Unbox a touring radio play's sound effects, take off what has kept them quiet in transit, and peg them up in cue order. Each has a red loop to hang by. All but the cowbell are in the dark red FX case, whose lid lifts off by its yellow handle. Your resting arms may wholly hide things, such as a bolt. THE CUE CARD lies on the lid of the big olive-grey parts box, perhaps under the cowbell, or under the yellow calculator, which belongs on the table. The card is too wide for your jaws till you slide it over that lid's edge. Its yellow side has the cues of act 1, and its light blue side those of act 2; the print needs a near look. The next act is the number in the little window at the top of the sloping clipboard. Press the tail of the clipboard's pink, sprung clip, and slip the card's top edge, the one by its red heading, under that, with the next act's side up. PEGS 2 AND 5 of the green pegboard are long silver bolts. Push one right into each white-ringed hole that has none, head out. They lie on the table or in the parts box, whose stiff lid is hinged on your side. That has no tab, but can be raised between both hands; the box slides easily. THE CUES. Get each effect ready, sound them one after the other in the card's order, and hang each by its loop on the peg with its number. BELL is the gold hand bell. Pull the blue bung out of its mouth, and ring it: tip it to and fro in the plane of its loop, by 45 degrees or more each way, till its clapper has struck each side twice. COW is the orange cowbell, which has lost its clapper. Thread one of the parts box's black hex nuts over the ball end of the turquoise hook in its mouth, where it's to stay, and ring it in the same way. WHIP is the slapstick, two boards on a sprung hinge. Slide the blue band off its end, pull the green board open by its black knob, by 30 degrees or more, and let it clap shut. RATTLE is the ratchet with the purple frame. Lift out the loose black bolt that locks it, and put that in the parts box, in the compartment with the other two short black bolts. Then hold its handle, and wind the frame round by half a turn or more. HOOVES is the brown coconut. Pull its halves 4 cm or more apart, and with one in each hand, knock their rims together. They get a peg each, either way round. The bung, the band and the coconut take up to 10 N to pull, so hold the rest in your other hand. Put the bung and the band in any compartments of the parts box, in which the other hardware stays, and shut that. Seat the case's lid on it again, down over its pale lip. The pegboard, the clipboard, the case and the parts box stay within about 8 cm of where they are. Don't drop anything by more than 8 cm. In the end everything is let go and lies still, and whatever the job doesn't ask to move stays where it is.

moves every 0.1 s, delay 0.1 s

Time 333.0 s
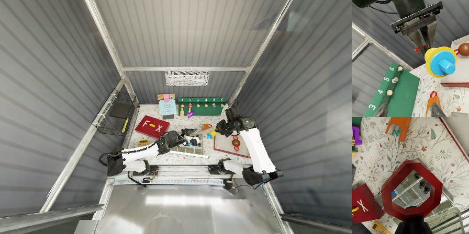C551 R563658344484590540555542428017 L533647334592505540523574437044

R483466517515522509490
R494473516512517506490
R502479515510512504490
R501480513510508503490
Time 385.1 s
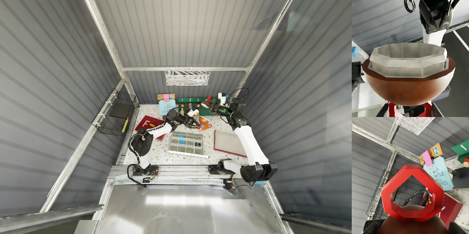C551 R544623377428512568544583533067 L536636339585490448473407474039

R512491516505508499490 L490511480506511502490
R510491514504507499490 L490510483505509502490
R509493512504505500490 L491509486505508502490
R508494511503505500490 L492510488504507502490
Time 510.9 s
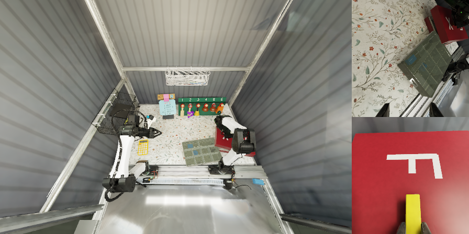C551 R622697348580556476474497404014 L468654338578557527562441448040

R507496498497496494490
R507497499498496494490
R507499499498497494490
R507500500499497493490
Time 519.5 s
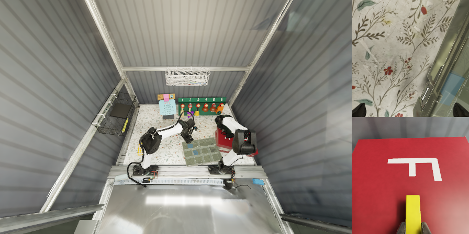C551 R624692348583550478476496403014 L521706351524597502546490412088

L468508510503502511500
L468508509503502511500
L468508510503502511500
L470508508502501511500
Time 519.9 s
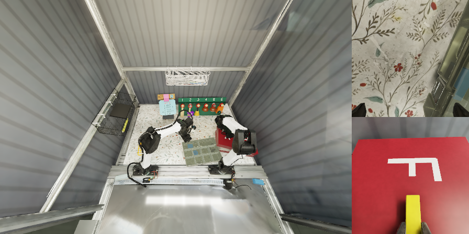C551 R624692348583550478476496403014 L518706354524597502544491411088

L471508508502501511500
L471508508502501511500
L470508508502501511500
L470508508502501511500
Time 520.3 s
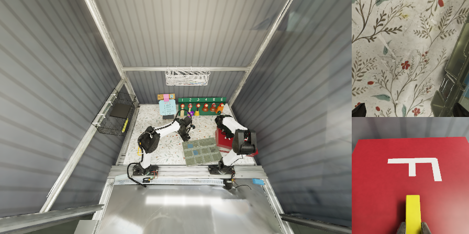C551 R624692348583550478476496403014 L515707356522597503544493410088

L478505504501501508500
L487501502501501505500
L490501499500501505500
L491500499500501504500
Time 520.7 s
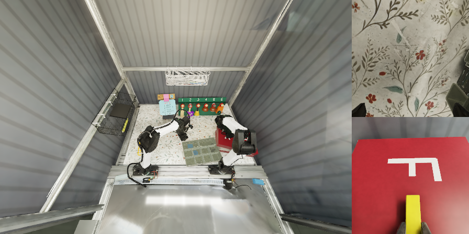C551 R624692348583550478476496403014 L511708357518598504544496410088

L491500499500500504500
L491500499500500504500
L492500500500500503500
L494499500
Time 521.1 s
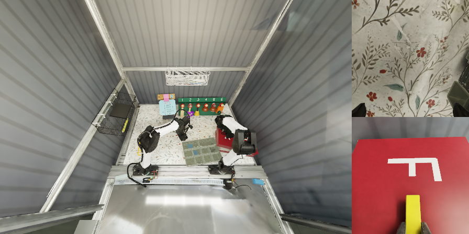C551 R624692348583550478476496403014 L510708357516599504543496410088

L497499500
hold
hold
hold
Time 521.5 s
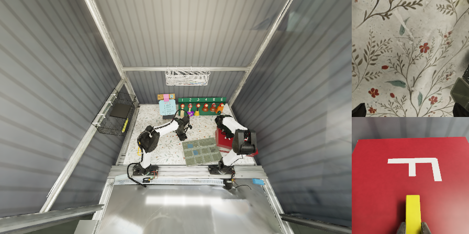C551 R624692348583550478476496403014 L508709357514599503543497410088

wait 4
L500486501
L499473503
L503465499501497499474
L509460497502494497474
L515468483502488496486
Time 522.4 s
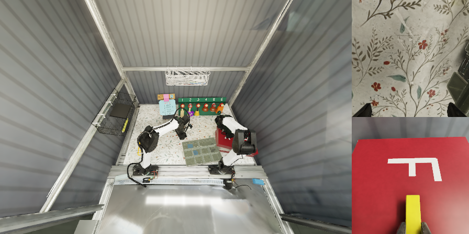C551 R624692348583550478476496403014 L508704357513599503544497410070

L521476471502482495500
L521483473501484496500
L521489472501481495500
L521493473501477495500
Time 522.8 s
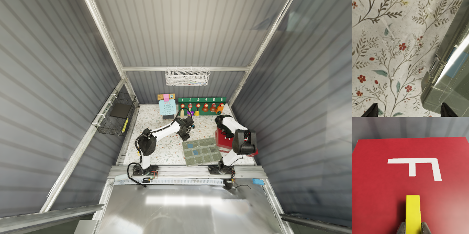C551 R624692348583550478476496403014 L516697348516598506554496416063

L519493477501477495500
L524490474502476493500
L527488474503475492500
L524489477503477493500
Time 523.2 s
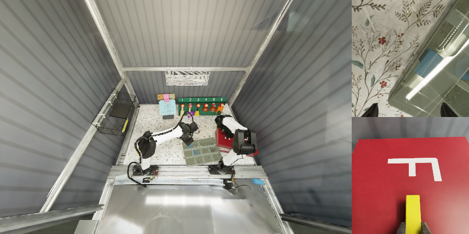C551 R624692348583550478476496403014 L521697338516598509569495428063

L525490476503476492500
L527490475503474492500
L525490479504476492500
L527491478504475492500
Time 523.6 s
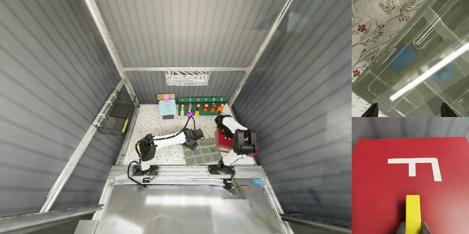C551 R624692348583550478476496403014 L527696328517598513579494440063

L531491477504474491500
L530492480504476491500
L530498477503475493500
L529504476502474494500
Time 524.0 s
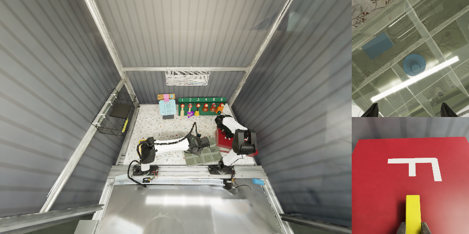C551 R624692348583550478476496403014 L535693319521596519589490455063

L526505479502476495500
L524505477502475496500
L524504475502474496500
L522504478502476496500
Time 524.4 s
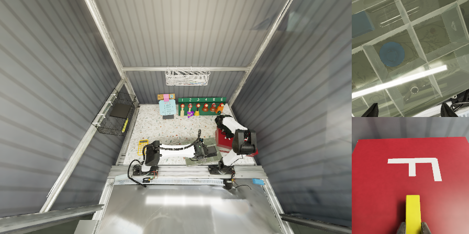C551 R624692348583550478476496403014 L543694310521595524595486474063

L521506475502476496500
L520507474503475497500
L519506478503477498500
L516509480503479498500
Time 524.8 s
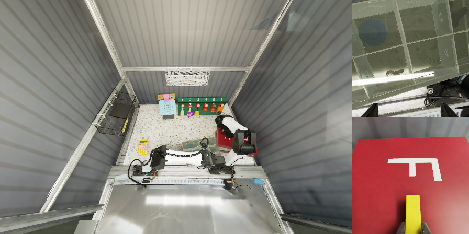C551 R624692348583550478476496403014 L553694299521593529598480495063

L510512483503480499500
L506520490503485500500
L503527496503488501500
L500533501503492502500
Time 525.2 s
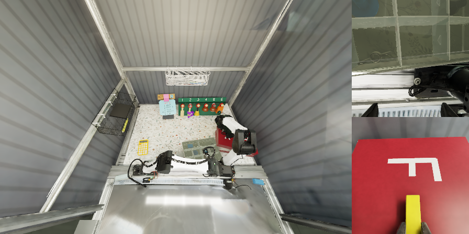C551 R624692348583550478476496403014 L556697293519593532597477507063

L500538503503495502500
L502542503503497502500
L504542502503498501500
L504531509503498500500
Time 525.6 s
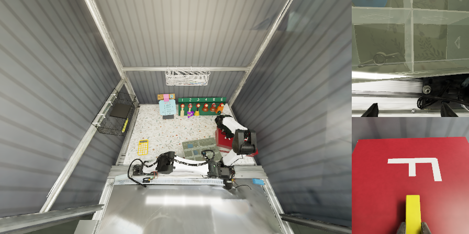C551 R624692348583550478476496403014 L554705293516593533597480511063

L502521516503498499500
L500513522
L498507527
L497500527
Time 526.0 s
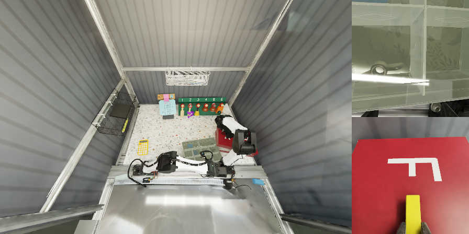C551 R624692348583550478476496403014 L553713296514593533597481512063

L497494525502501498500
L497490526502501497500
L496490528502500497500
L496491528
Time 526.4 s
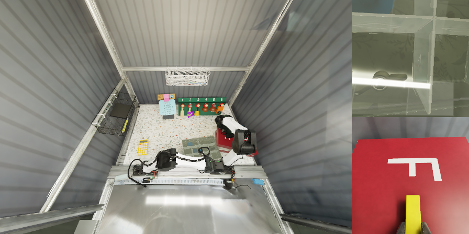C551 R624692348583551478476496403014 L551714302514593534597481512063

L495492527
L495493526
L495493526
L495493526
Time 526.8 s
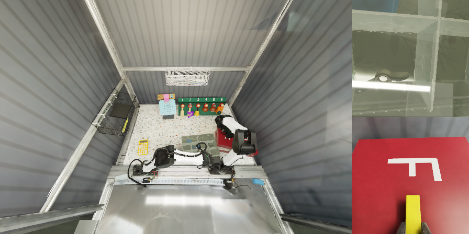C551 R624692348583551478476496403014 L549714310514593534597481512063

L495493526
L495493526
L495493526
L495493526
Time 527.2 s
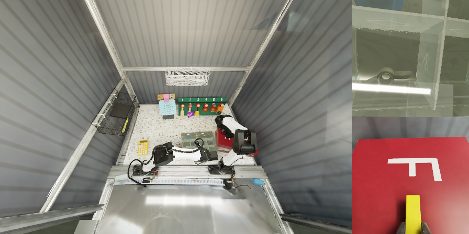C551 R624692348583551478476496403014 L547714316514593534597481512063

L495493526
L498493519
L498493518
L499493516
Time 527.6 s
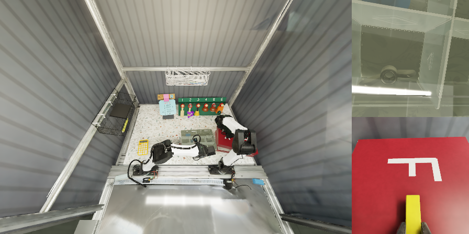C551 R624692348583551478476496403014 L545714323514593534597481512063

L498493517
L499493515
L499493514
L499493513
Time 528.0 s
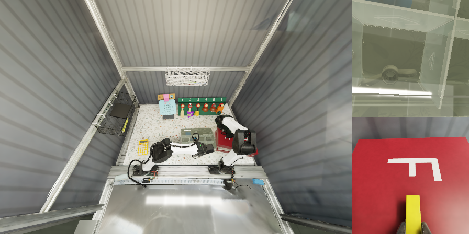C551 R624692348583551478476496403014 L544714326514593533597481512063

L499493513
L499493515
L499493515
L499493513
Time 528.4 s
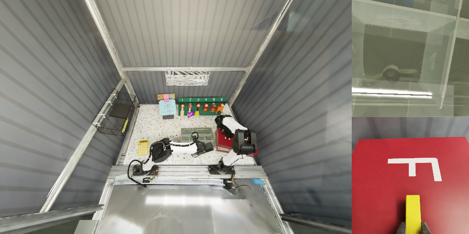C551 R624692348583551478476496403014 L543714328515593533597481511063

L500493509
L501493507
L502493506
L502493506
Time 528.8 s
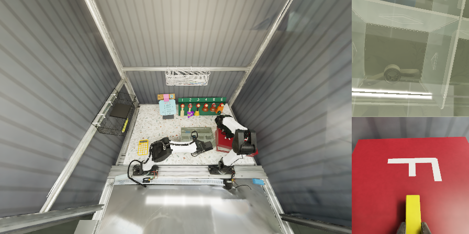C551 R624692348583551478476496403014 L542714329515593533597481511063

L502493506
L502493506
L502494505
L501496504
L501498502
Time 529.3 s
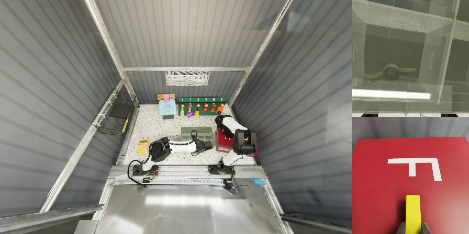C551 R624692348583551478476496403014 L543712330516593534597479512063

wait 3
L500493495
L500485488
L500473485
L500462484
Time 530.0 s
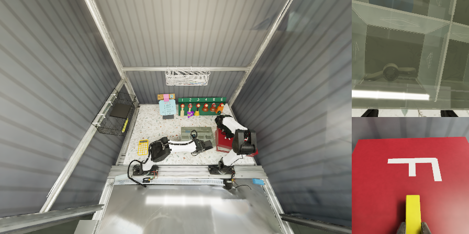C551 R624692348583551478476496403014 L542711330516592535597478512063

L502459483502503499500
L500463483505505499500
L498475482510509498500
L500483483514512496500
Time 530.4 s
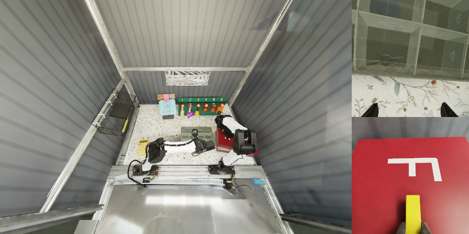C551 R624692348583551478476496403014 L544697327522589540596473508063

L502490484517514495500
L508490487519516493500
L514488489520516491500
L516485489521517489500
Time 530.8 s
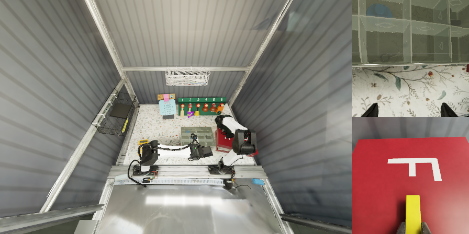C551 R624692348583551478476496403014 L542695322532580551594469490063

L517482489522517488500
L518481488522517488500
L520479488522517487500
L520478488522517487500
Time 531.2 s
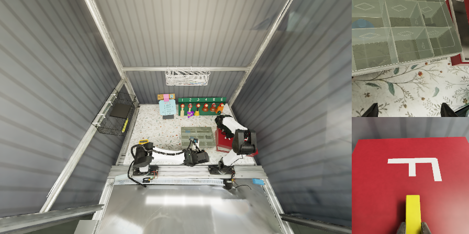C551 R624692348583551478476496403014 L543693319545567558589466471063

L520478487522517487500
L520476486522518486500
L520474485522518486500
L520473484522518486500
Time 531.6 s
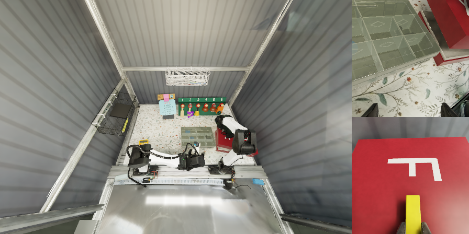C551 R624692348583551478476496403014 L544691317560551562580467450063

L520471484522517485500
L520470483521518485500
L518471483518516486500
L518472483516515487500
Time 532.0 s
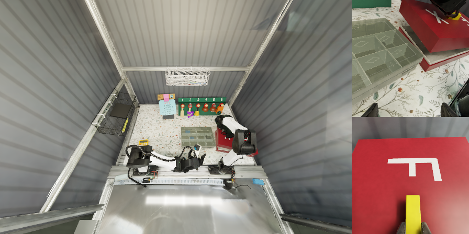C551 R624692348583551478476496403014 L546688315572533561569473433063

L517478483511513489500
L514485484506511492500
L513493485503509495500
L511498486501508497500
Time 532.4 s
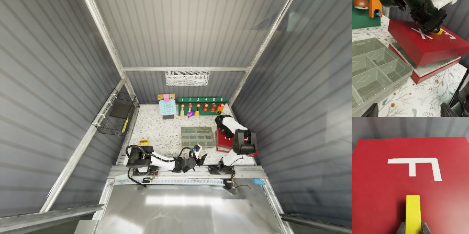C551 R624692348583551478476496403014 L548682314578520560563475426063

L510501486501507498500
L510502486501507499500
L509504488500506500500
L506505493500504501500
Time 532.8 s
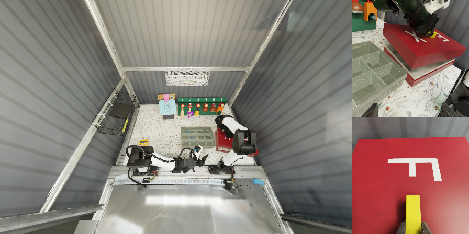C551 R624692348583551478476496403014 L550681311581518556559474423063

L503504497
L502501499
hold
hold
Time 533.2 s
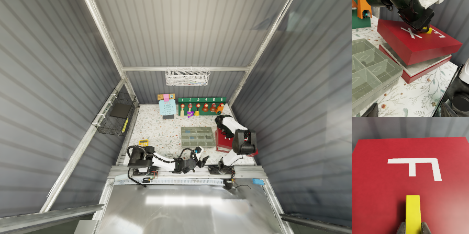C551 R624692348583551478476496403014 L550682311582518555558475422063

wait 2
R503505500499498499490
R506510501499496498490
R509514502499494497490
R511512505501494496490
R510506507503495495490
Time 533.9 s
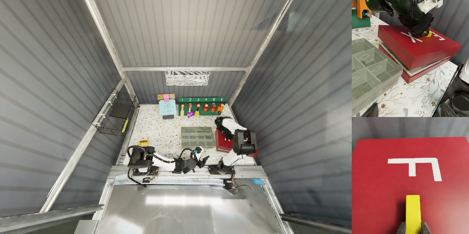C551 R625696346584550478479492403014 L550682310582518555558475422063

R509504509503495495490
R508503508503496495490
R508504507503497496490
R507504506503498496490
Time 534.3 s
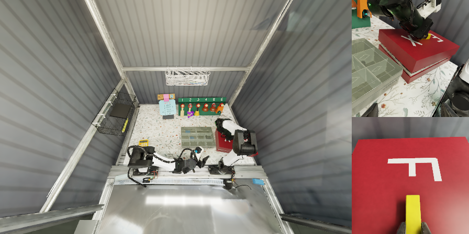C551 R626699347585549481483492402014 L550682310582518555558475422063

R507505505503498496490
R506505505503499496490
R506502505503499496490
R505501505502499497490
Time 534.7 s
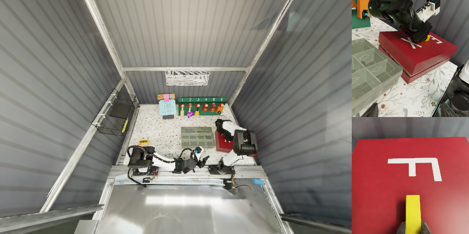C551 R627701347585549483484493402014 L550682310582518555558475422063

R504500504501499497490
R504499503
R504499502
R504499503
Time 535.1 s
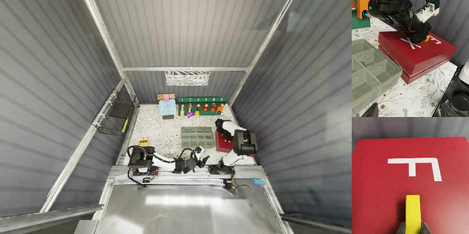C551 R627702347586549483484494401014 L551682310582518555558475422063

R504499502
R503499502
hold
hold
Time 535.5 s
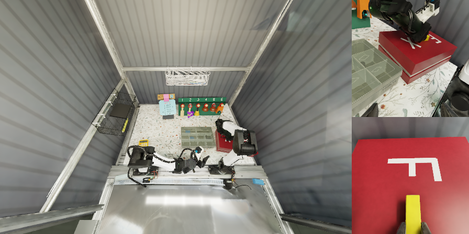C551 R628701348587547484484495401014 L551682310582518555558475422063

hold
hold
hold
R500503498
R500505497501501500490
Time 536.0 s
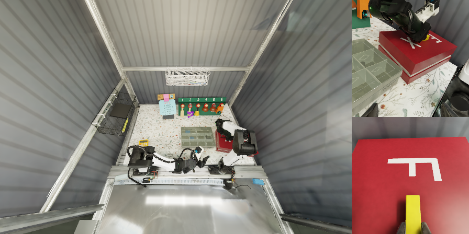C551 R628701348587547484484495401014 L551682310582518555558474422063

R500504498
R500502500
hold
hold
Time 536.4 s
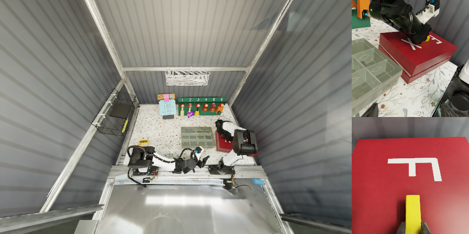C551 R628702347587547484484495401014 L551682310582518555558475422063

hold
hold
hold
hold
R500501500
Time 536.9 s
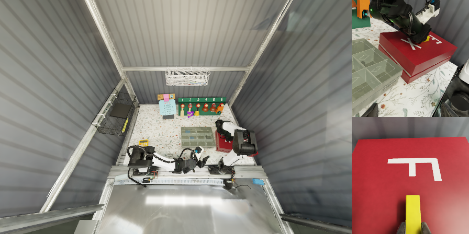C551 R628702347587547484484496401014 L551682310582518555558475422063

R500502500
R500503500
R500504500
R500504500
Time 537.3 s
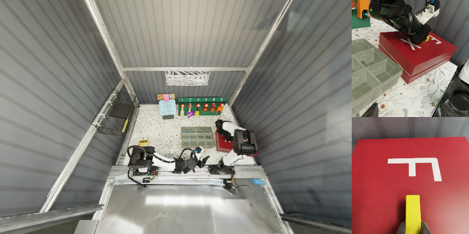C551 R628703348587547484484496401014 L551682310582518555558475422063

R500504500
R499504499
R499505499
R499504499
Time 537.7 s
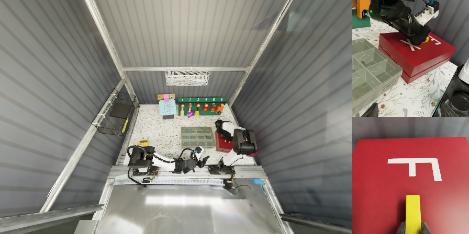C551 R628704348587547484484496401014 L551682310582518555558475422063

R500503500
hold
hold
hold
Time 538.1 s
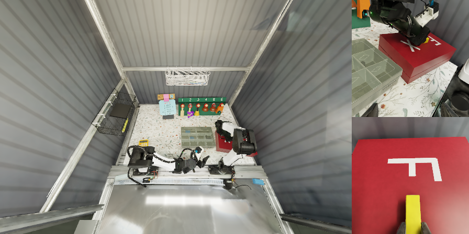C551 R628705348587547484483496401014 L551682310582518555558475422063

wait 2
R500502500
R500502500499501500525
R499501500499501500525
R499501500500501501520
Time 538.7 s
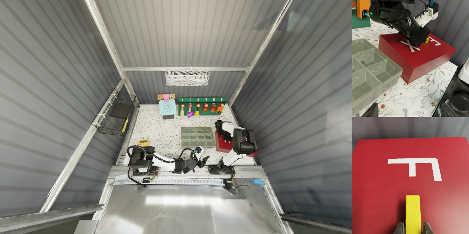C551 R629705348587546483484496401027 L551682310582518555558475422063

hold
R499498500
R499498500
R499498500
hold
